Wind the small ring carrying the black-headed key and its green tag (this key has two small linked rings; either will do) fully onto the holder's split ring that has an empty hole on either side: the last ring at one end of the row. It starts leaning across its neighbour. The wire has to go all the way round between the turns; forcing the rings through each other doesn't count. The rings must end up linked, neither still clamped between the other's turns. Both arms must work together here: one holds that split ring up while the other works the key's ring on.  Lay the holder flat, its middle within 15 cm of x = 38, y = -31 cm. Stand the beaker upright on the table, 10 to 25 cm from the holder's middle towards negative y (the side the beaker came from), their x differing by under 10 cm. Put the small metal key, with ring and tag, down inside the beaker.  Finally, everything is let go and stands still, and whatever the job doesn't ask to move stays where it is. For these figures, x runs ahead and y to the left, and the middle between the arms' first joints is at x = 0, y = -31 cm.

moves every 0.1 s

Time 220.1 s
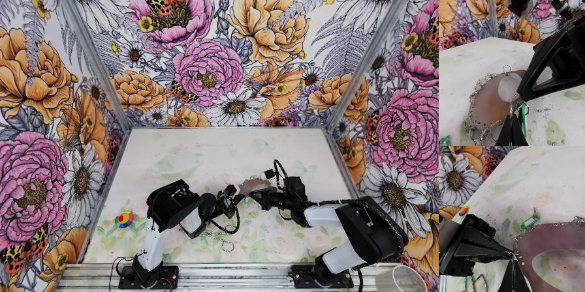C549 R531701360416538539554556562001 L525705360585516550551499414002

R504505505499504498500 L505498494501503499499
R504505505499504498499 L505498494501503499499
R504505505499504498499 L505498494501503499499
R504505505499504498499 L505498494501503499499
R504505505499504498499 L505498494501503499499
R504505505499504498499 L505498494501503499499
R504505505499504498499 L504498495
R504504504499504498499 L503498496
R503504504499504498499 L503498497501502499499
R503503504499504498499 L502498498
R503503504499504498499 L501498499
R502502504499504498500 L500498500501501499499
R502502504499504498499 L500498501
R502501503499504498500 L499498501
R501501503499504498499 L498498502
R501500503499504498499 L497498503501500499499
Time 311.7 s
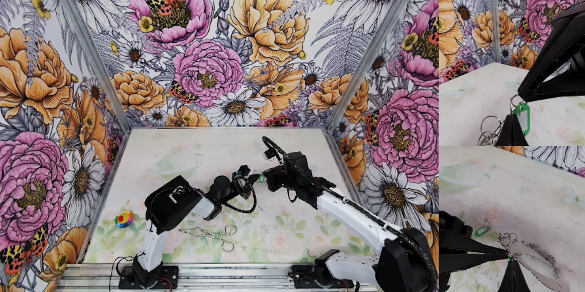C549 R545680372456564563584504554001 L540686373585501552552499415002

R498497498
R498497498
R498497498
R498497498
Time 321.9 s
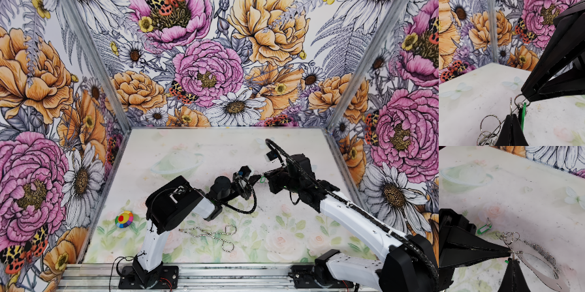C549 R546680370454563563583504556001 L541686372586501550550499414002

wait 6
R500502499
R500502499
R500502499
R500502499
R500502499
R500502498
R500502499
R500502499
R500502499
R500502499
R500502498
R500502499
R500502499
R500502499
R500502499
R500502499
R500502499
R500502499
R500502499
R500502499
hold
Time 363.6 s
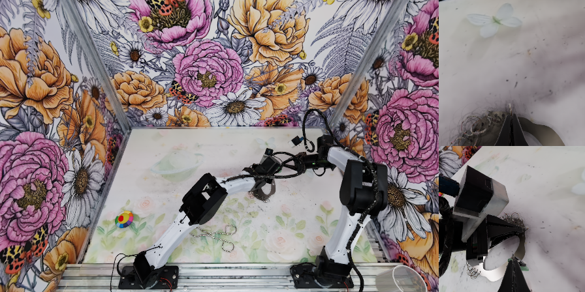C549 R571698395420553526553544573001 L554716402528565570592501462002

hold
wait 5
L500500500500500500514
L500500500500500500508
L500500500500500500505
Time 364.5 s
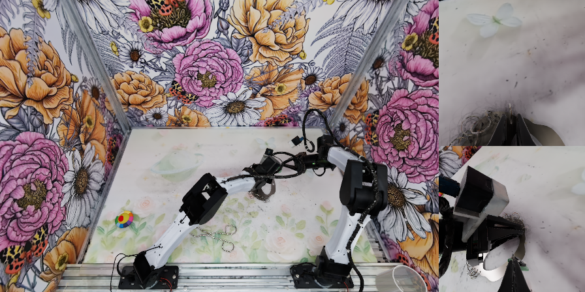C549 R571698395420553526553544573001 L554716402528565570592501462010

hold
hold
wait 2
L500499501504499498500
L500498501507498497500
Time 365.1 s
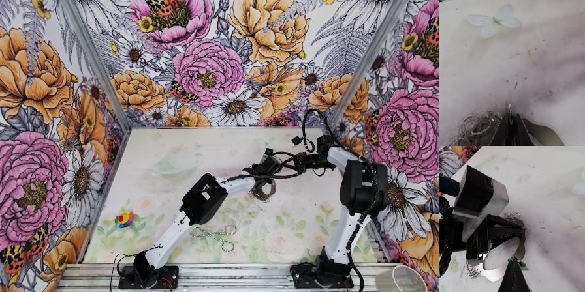C549 R571698395420553526553544573001 L554716402528564571593501462009

L499499501511497496500
L498498500512497495500
L500492501514497494500
L501487502515497493500
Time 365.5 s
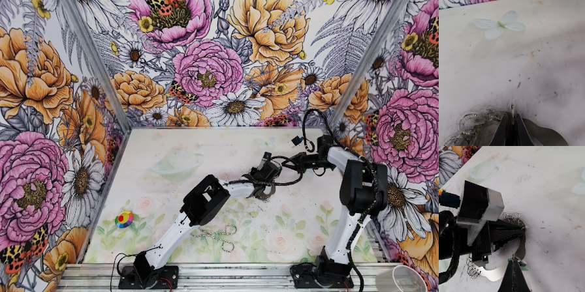C549 R571698395420553526553544573001 L554719402528556578594501466009

L500487501511498495500
L500487501508499497500
L500488502505500498500
L499489501504500499500
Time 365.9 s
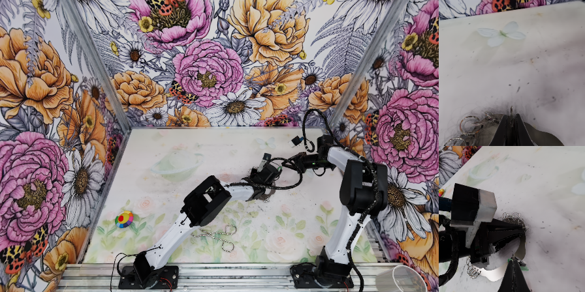C549 R571698395420553526553544573001 L554717402528550582595500467009

L498492500
L498493499
L498494499
L498494499
L498494499
L498494499
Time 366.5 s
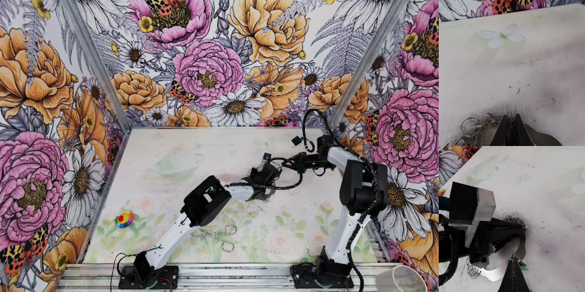C549 R571698395420553526553544573001 L554717403528549582595500468009

L498494499
L498494499
L500492499
L501490500
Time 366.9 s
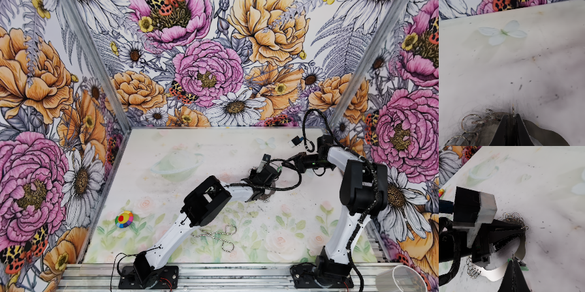C549 R571698395420553526553544573001 L553718402528550582594502467009

L501489501
L501489500
L501489500
L501490500
L501489500
L501489500
L501489500
L501489500
L501489500
L501489500
L502490501
L502491501
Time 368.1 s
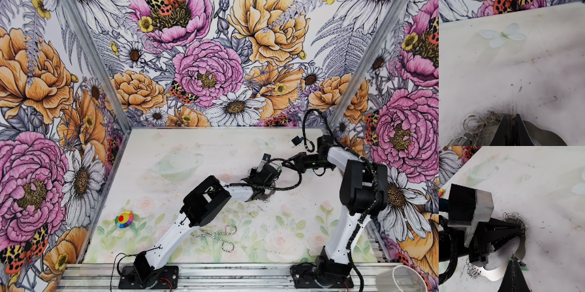C549 R571698395420553526553544573001 L553717402528549583594501467009

L502494500
L501497500
L501497500
L501497500
L501497500
L501498500
L501498500
L501498500
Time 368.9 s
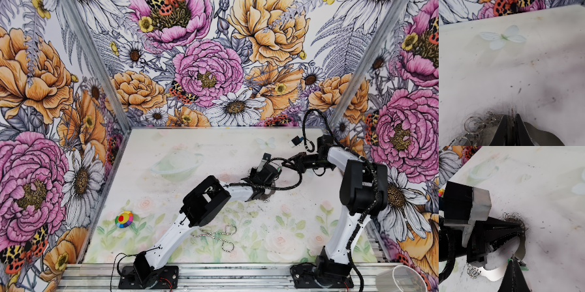C549 R571698395420553526553544573001 L554716402528548583594501467009

hold
hold
L501499500500500499495
L501499500500500499495
hold
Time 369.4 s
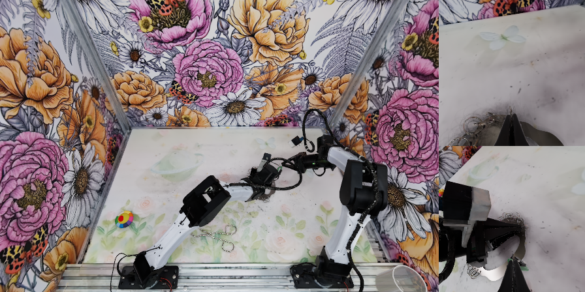C549 R571698395420553526553544573001 L554716402528548583594501467003

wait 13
L500499500500501500500
L500497500501502500500
L500494500503505499500
L500492499505508498500
